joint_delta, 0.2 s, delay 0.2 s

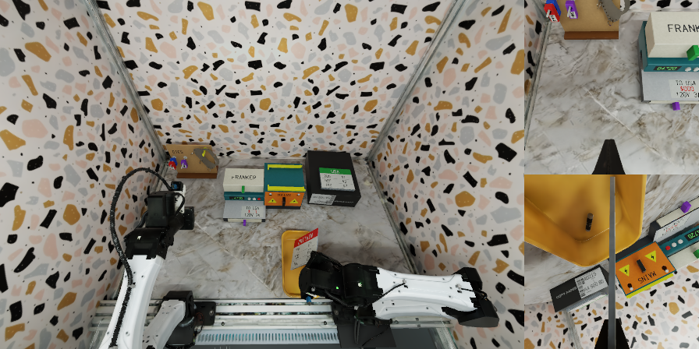R joints 81 58 47 -61 46 -80, 147 -130 177, 74 11 -66, 25 87 43, 4. L joints 0 53 59 -51 0 0, 268 305 248, 71 0 -71, 0 -100 0, 0. Camera -100 59 905, 63 -2 -78, -1 -100 2

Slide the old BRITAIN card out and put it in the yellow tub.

R508486429571530480496
